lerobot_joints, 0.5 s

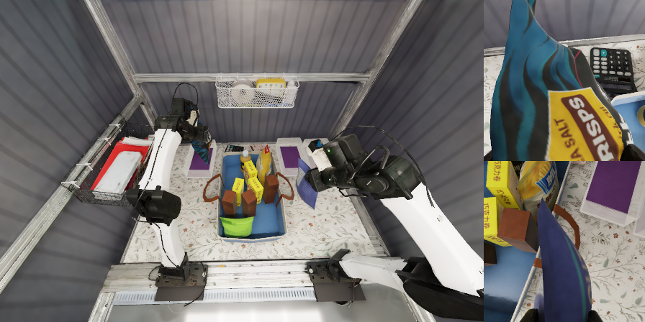R joints 30 73 96 -79 11 9, 253 -188 333, 56 14 -82, 30 -95 5, 31. L joints -5 117 134 -66 0 1, 517 260 303, 65 -7 -76, -10 -99 0, 79. Camera -50 61 797, 63 -1 -77, -2 -100 -1
{"right_j1.pos": 30.5, "right_j2.pos": 72.6, "right_j3.pos": 96.4, "right_j4.pos": -79.3, "right_j5.pos": 10.5, "right_j6.pos": 9.4, "right_grip.pos": 34, "left_j1.pos": -5.3, "left_j2.pos": 116.9, "left_j3.pos": 133.7, "left_j4.pos": -65.8, "left_j5.pos": -0.3, "left_j6.pos": 1.2, "left_grip.pos": 89}

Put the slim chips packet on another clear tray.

{"right_j1.pos": 16.0, "right_j2.pos": 72.0, "right_j3.pos": 92.2, "right_j4.pos": -63.9, "right_j5.pos": 2.6, "right_j6.pos": -6.1, "right_grip.pos": 26, "left_j1.pos": 0.6, "left_j2.pos": 113.6, "left_j3.pos": 121.7, "left_j4.pos": -49.4, "left_j5.pos": 4.6, "left_j6.pos": 8.6, "left_grip.pos": 81}
